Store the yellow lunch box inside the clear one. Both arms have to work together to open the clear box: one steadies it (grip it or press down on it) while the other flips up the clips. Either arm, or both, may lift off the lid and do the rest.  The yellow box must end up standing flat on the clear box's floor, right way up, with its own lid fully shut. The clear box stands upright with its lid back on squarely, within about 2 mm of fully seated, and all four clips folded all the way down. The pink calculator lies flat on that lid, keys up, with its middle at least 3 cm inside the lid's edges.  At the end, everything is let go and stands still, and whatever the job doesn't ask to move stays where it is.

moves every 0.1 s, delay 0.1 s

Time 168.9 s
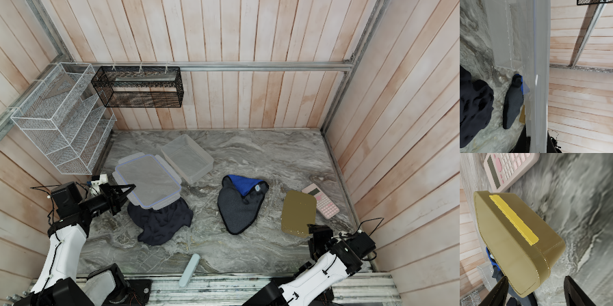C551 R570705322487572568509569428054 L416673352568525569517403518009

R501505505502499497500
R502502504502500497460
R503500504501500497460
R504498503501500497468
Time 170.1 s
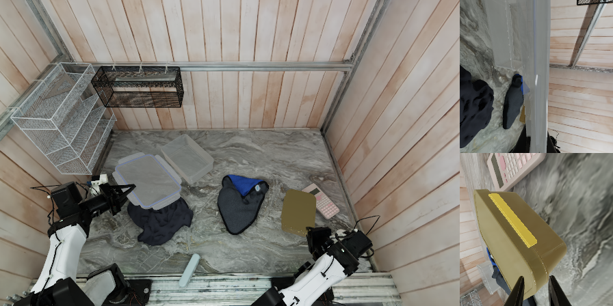C551 R570706324487570570511571431021 L416673352568525569517403518009

R501501499499500499482
R501501499499500500482
R499492501507500501482
R497483502515500503490
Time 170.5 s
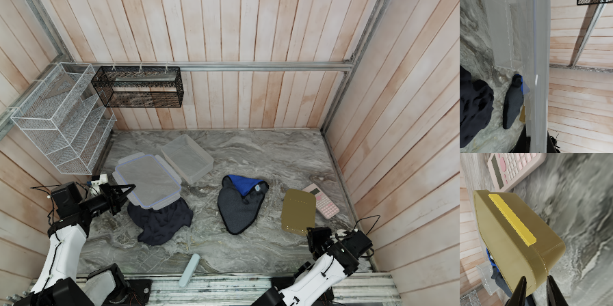C551 R570706324488570570511571431019 L416673352568525569517403518009

R496474504520500504490
R492467509524497505490
R486460517522494503490
R484452523519493501490
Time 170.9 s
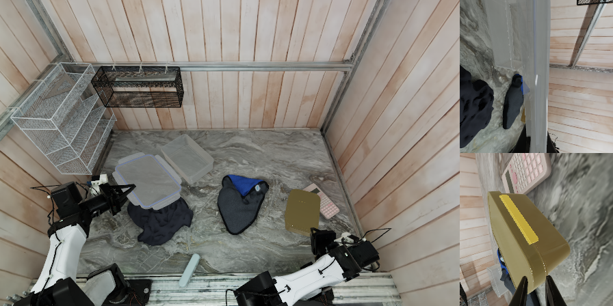C551 R573703324492562578508579439008 L416673352568525569517403518009

R483448527514494502500
R486447529510498504500
R491452528505502507500
R500500500500500500500
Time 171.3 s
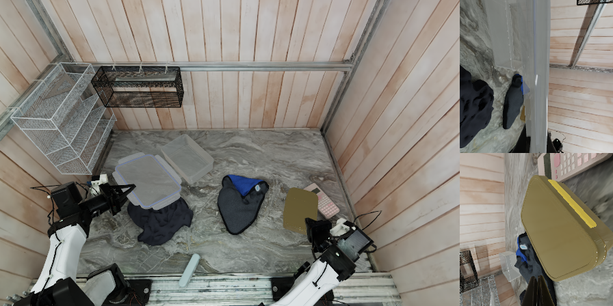C551 R566691331483553583515585449000 L416673352568525569517403518009

R500500500500500500500
R499505497
R487495503501494502500
R493494502502497502500
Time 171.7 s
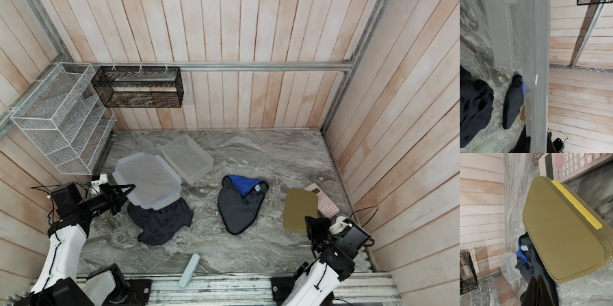C551 R566692331484554582516584448000 L416673352568525569517403518009

R497493501
R497493501
R497493502
R497493502
R497493501
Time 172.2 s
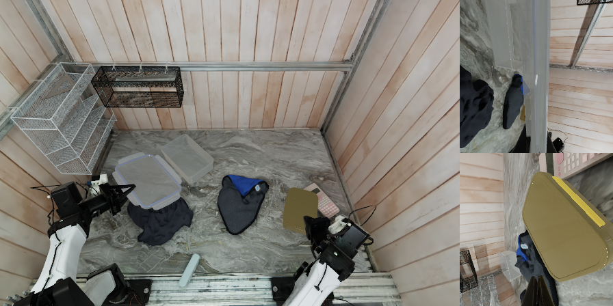C551 R565692331484554582515584448000 L416673352568525569517403518009

R498494501
R498494501
R499496501
hold
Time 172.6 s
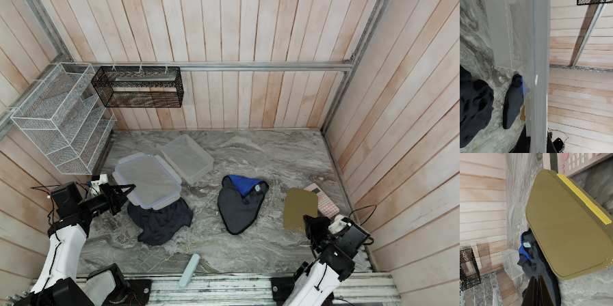C551 R565690332482553583515585449000 L416673352568525569517403518009

hold
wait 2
R507506493495501501527
R513512486490501502527
R518519480485501502540
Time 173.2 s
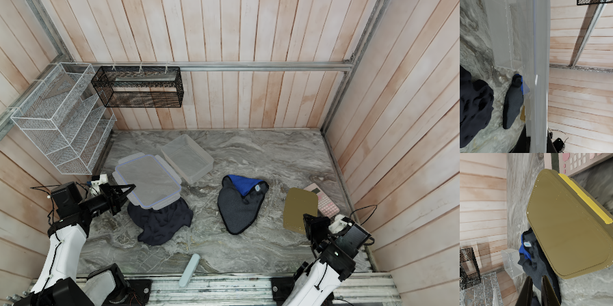C551 R566690331483554583514584448017 L416673352568525569517403518008

R514523479484499500526
R507521481486496499515
R503521487490495497510
R502521491492496497508
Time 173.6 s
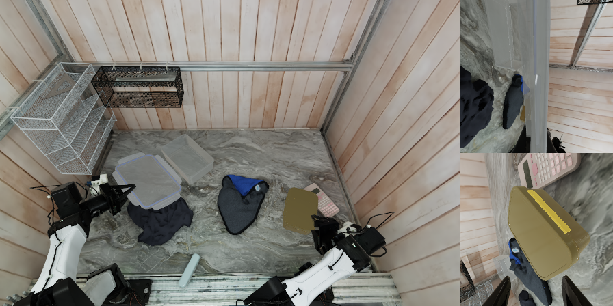C551 R572695327484564575511577437052 L416673352568525569517403518008

R502522493494497497500
R501521494494499498500
R500522495495499499500
R499521497496499500500
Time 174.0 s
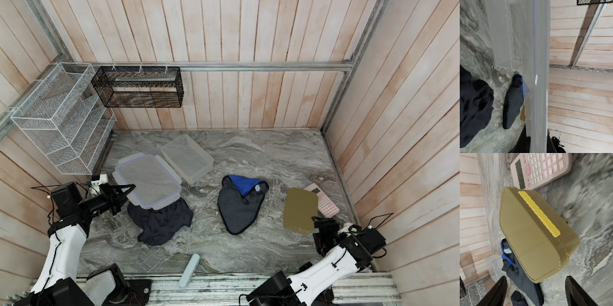C551 R573698326484566573515575435058 L416673352568525569517403518008

R499521498496500500500
R498521499496500501500
R498519499496500501500
R499516498497500501500
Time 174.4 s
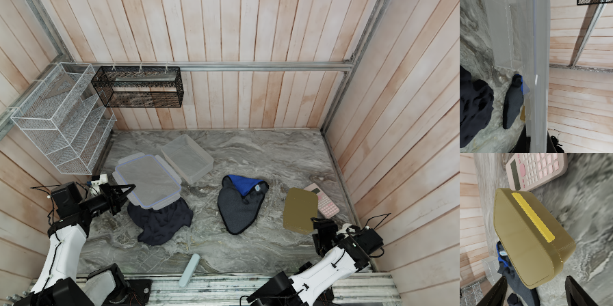C551 R573701326485567573516574435058 L416673352568525569517403518008

R499513497497500501500
R498512496496500502500
R497512496496500502500
R497512495496500502500
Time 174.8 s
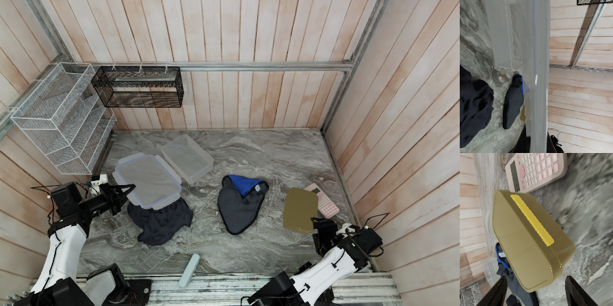C551 R574702327485567573516574435058 L416673352568525569517403518008

R497510496497500502500
R498507497
R499503498
hold
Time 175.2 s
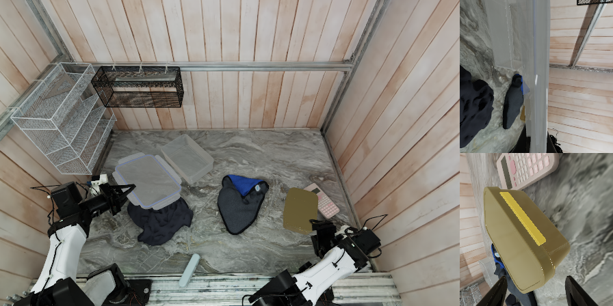C551 R573704326484568571515573433058 L416673352568525569517403518008

hold
hold
R498503501500500500496
R498506503
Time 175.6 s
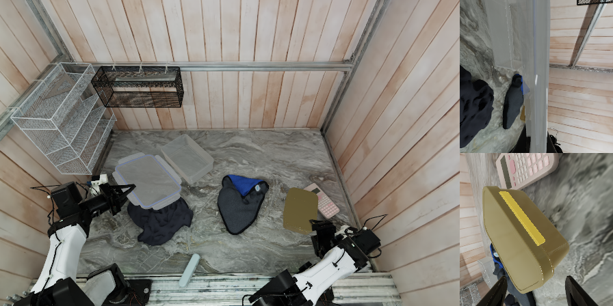C551 R573704326484569571516573433057 L416673352568525569517403518008

R499508504
R500504504
R502503505
R502503506
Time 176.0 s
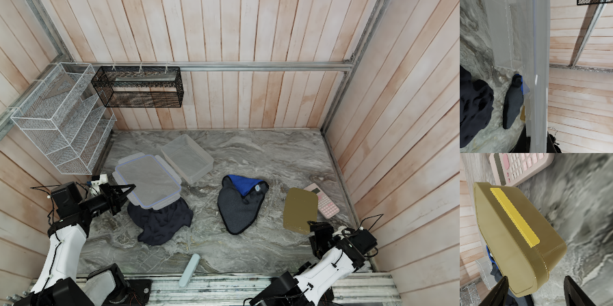C551 R572707326483569570515572432055 L416673352568525569517403518008

R501503505
R502501504501502500460
R503499503501502500460
R502498503501501499464
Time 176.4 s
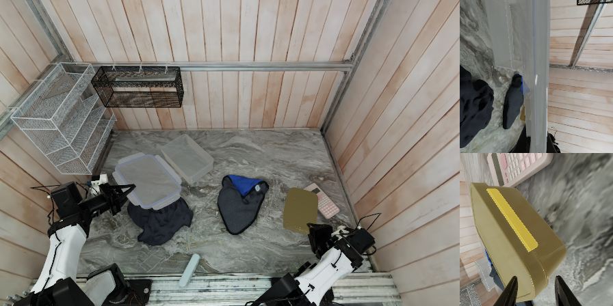C551 R572708327483568571515573434031 L416673352568525569517403518008

R501502499498502500474
R500502499498502500474
R501502498498501500474
R501503498
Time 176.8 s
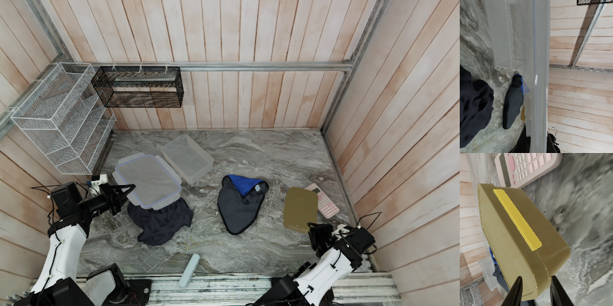C551 R572707328483567572515574435026 L416673352568525569517403518008

R501503498
R501503498
R501503498
R501503498
R501502498
R501502498
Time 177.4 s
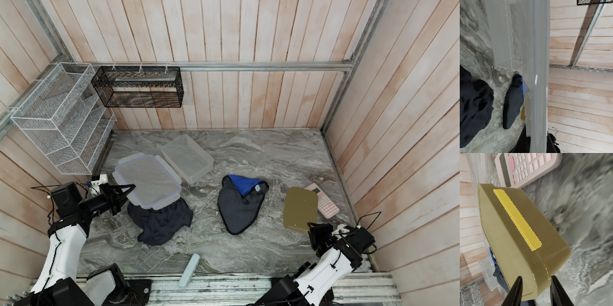C551 R572707328483567572515574435026 L416673352568525569517403518008

R501502499
R501502499
R501502499
R501502499
R501502499
R501502499
R501497499501501500490
R501493499503501501490
R500489499506501502490
R499485500508500502490
R498481502510499502490
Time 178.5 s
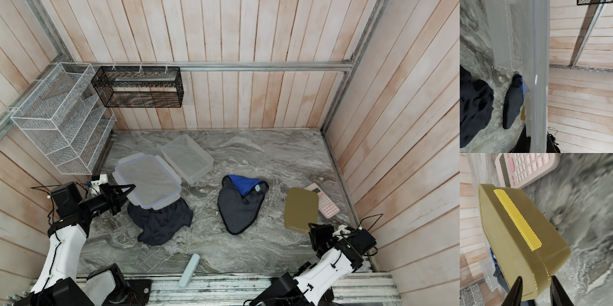C551 R573707327484567573514575435026 L416673352568525569517403518008

R497477504513498502490
R496473506515497502490
R496470508517497502490
R496467510518496502490
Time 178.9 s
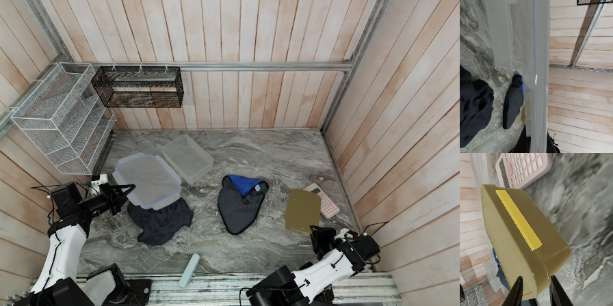C551 R573706326485565575511576436025 L416673352568525569517403518008

R495465511519496502490
R495467511518495502490
R495470512517495501490
R496472512515495501490
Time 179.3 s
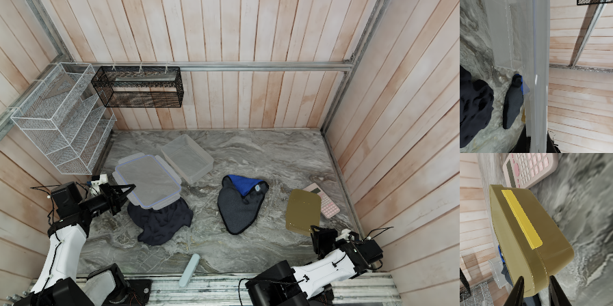C551 R573704325484562577510579439023 L416673352568525569517403518008

R496472512515496500490
R496473512515497500490
R496473512515497501490
R497475512514497501490
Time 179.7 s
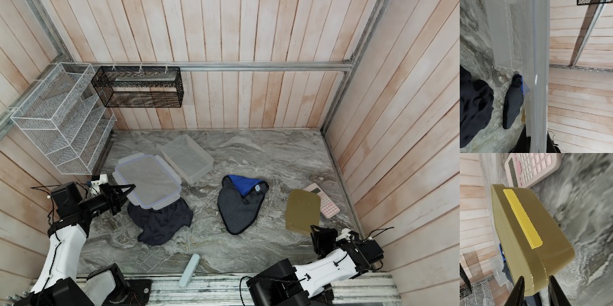C551 R573703325483561578511580440022 L416673352568525569517403518008

R497478511513497501490
R497482509511498501490
R496485508510498502490
R497488507508498502490
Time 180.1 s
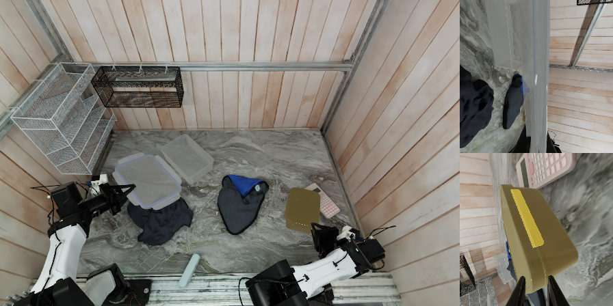C551 R573700327482556581512583445020 L416673352568525569517403518008

R498491505506499502490
R499494503504499501490
R499497502
hold
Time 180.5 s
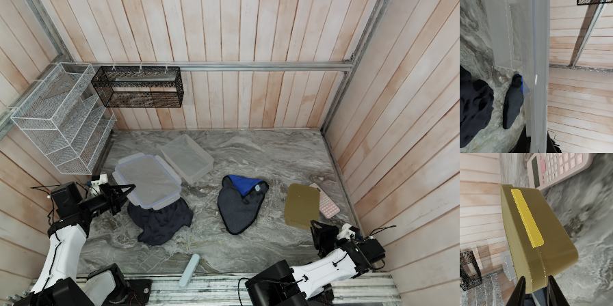C551 R572698328480551584511586450020 L416673352568525569517403518008

hold
hold
hold
R499492505
R498483510
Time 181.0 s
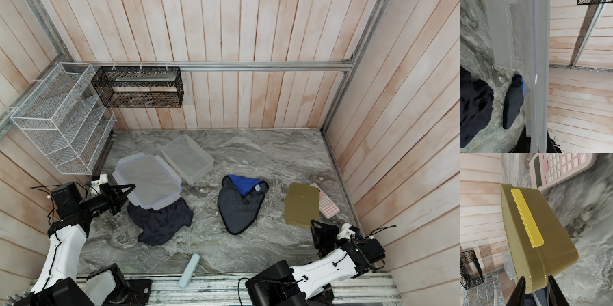C551 R572697328480551584511586450020 L416673352568525569517403518008

R496476516
R496474519
R496477522498502500490
R497479526497503500490
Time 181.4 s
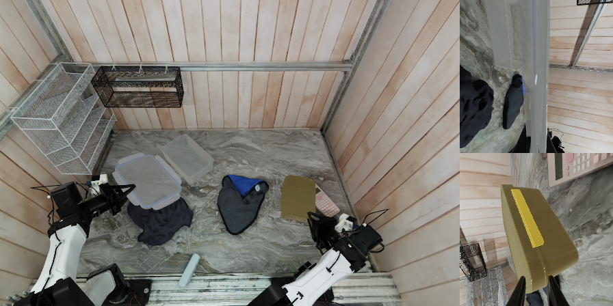C551 R567689333475549584514587453020 L416673352568525569517403518008

R496481531497503500490
R495480535498502498490
R503486527499505497490
R502487530501505496490
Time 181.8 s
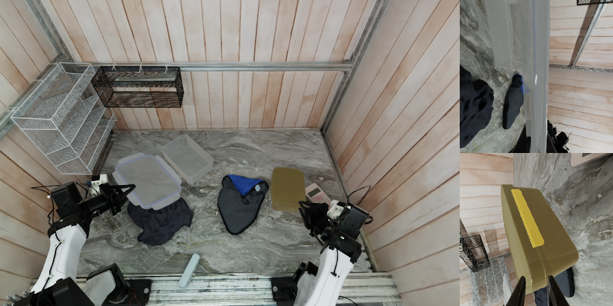C551 R560683340465551579515586451020 L416673352568525569517403518008

R497487533502503495490
R494486533503501495490
R492486536504500495490
R492486539506500495490
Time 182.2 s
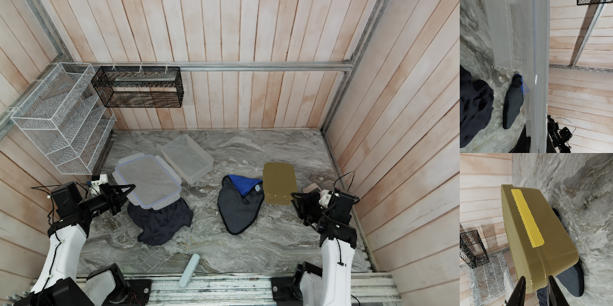C551 R554682347460553575516584449020 L416673352568525569517403518008

R487485540507498495490
R484484542508497495490
R484483543508497495490
R483482543509497495490
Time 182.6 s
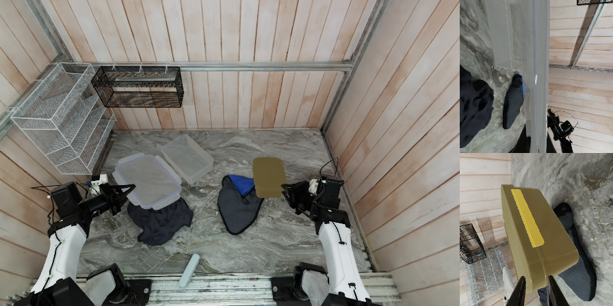C551 R546682356452554569521583449020 L416673352568525569517403518008

R481483543509496496490
R478483542509496496490
R477485540509495497490
R475485539509495497490
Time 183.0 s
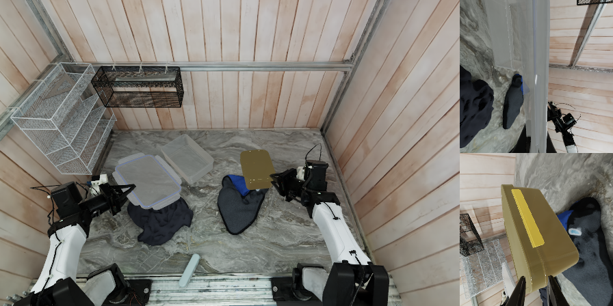C551 R537681366445554564526584452020 L416673352568525569517403518008

R473486538509495497490
R471486537509495498490
R469487536509494498490
R469488536508494498490
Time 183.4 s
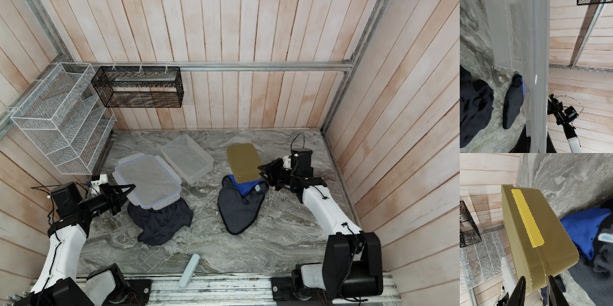C551 R526680375438553558531584456020 L416673352568525569517403518008

R467488535508494498490
R465488534508493499490
R464489532508492499490
R463490532508492499490
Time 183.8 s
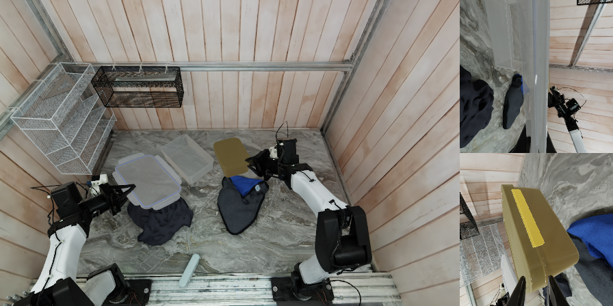C551 R515679383432553551535584460020 L416673352568525569517403518008

R462491531508491499490
R461492529507491500490
R461493528506491500490
R461495527505491499490
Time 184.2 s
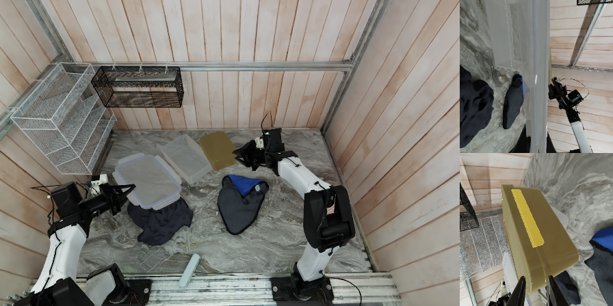C551 R502678392426550545538586466020 L416673352568525569517403518008

R461497526505490499490
R462498524505490499490
R461501522504490499490
R460503521503490498490
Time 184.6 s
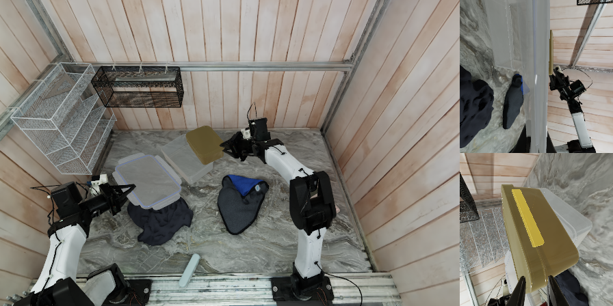C551 R490677401421548537540587472020 L416673352568525569517403518008

R466504517503492498490
R469506514503493498490
R474508510502495498490
R476507511502496498490
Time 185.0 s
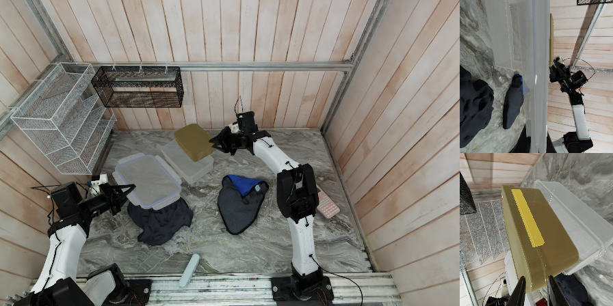C551 R479677406417548529542588477020 L416673352568525569517403518008

R482507508502497498490
R484506507503497498490
R486506506503498498490
R486506507503499499490
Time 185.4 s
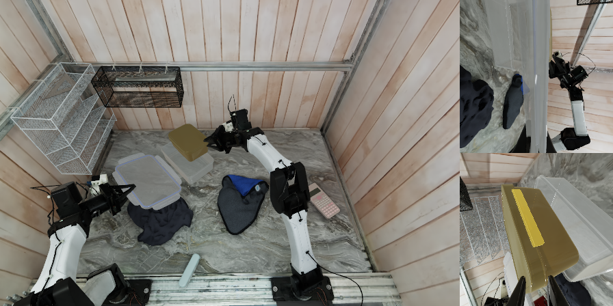C551 R474679408416548525544587478020 L416673352568525569517403518008

R487506506503499499490
R487506506503499499490
R487505507503499499490
R487505507504499499490
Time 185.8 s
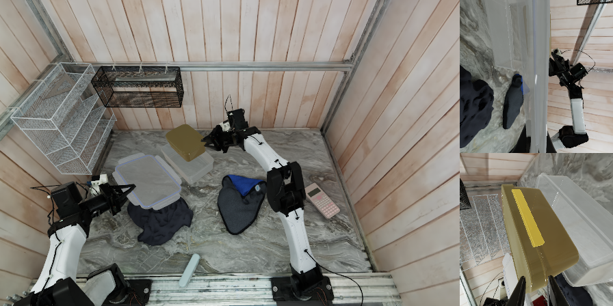C551 R471680409415548523544587479020 L416673352568525569517403518008

R489505505504499498490
R492505504503500498490
R494503503503500498490
R495503504503501499490
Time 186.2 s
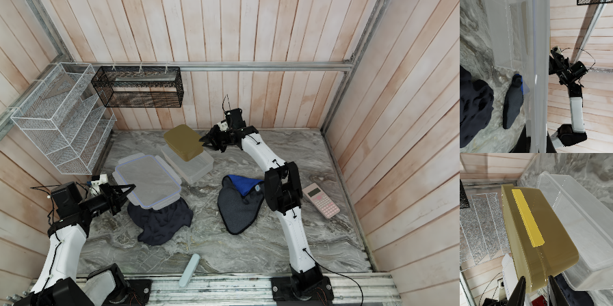C551 R469681410415548522544587479020 L416673352568525569517403518008

R496503504504501499490
R495503504504501499490
R496503504504501499490
R497503505503501499490
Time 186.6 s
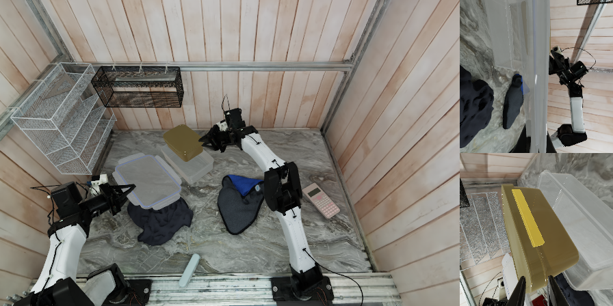C551 R468680410415548522544587480020 L416673352568525569517403518008

R500504505502501499490
R502503505
R502500504
R502497502
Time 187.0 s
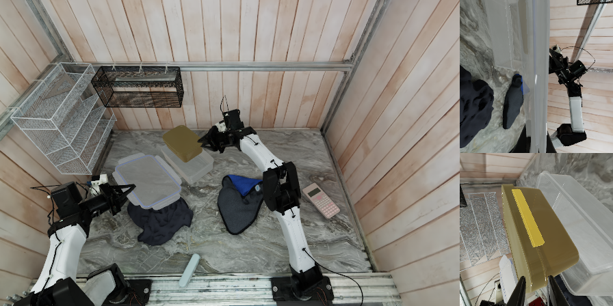C551 R467682410416549522545587481020 L416673352568525569517403518008

R501496502
R501496501
R501497501
R501497501
R501497501
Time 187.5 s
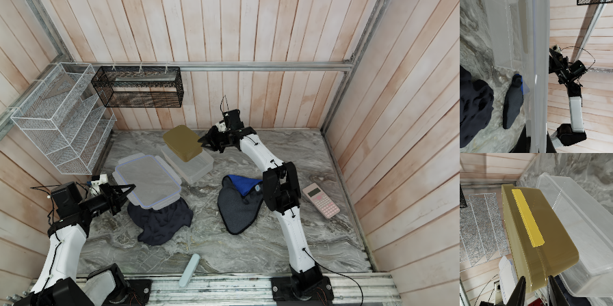C551 R467682411416549523545587482020 L416673352568525569517403518008

R501498500
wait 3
R499508500499499499490
R498516501498498498490
R498526503497499496490
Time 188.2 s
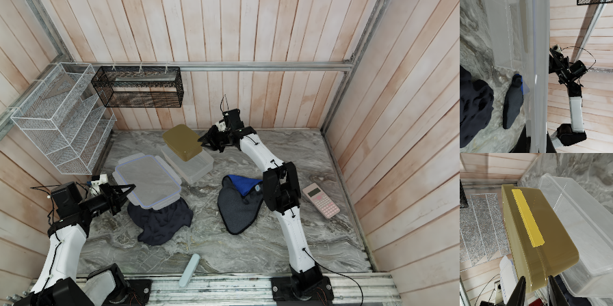C551 R467681411416548523545588483020 L416673352568525569517403518008

R500536504496501494490
R501531501495501494490
R502530500495501494490
R500526499495500495490
